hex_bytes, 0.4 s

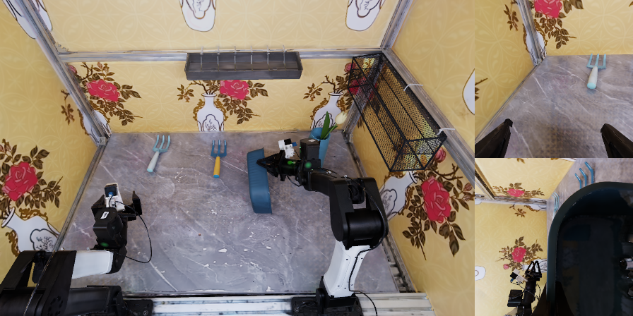R 75 720 574, -87 28 40, 30 96 -1, 5. L -411 751 456, -31 21 93, 95 16 28, 92. Camera 875, -1 77 64, 100 1 0

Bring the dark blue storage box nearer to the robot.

7DE7C9859AB581097EFFF800800800800800800000
